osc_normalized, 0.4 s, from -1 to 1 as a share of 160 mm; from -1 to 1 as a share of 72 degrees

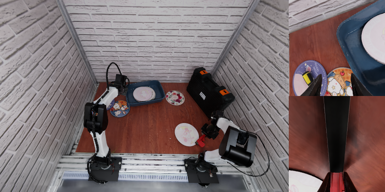R 199 -394 23, 2 -2 -100, -74 -67 -1, 22. L 514 257 155, 62 9 -78, -17 -96 -24, 50. Camera -127 59 886, 63 1 -78, 2 -100 1

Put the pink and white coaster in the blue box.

[0.012, -0.095, 0.111, -0.006, -0.008, 0.042, 1.00, 0.154, 0.225, -0.229, -0.131, -0.039, 0.233, -0.04]
